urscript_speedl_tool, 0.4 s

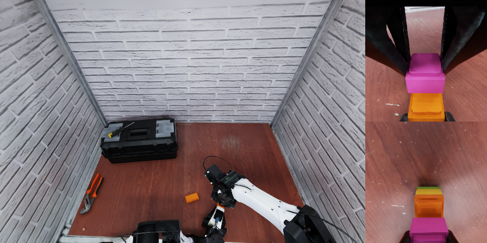R 163 820 283, 8 98 15, 89 0 -46, 30. L 145 859 246, 43 20 88, 90 2 -44, 30. Camera 891, -2 72 69, 100 3 0

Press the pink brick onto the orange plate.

speedl(in_tool([0.000, 0.001, 0.000, 0.00, 0.00, 0.00]), a=5) # right
rq_move(255) # right
speedl(in_tool([0.000, 0.000, 0.000, 0.00, 0.00, 0.00]), a=5) # left
rq_move(255) # left
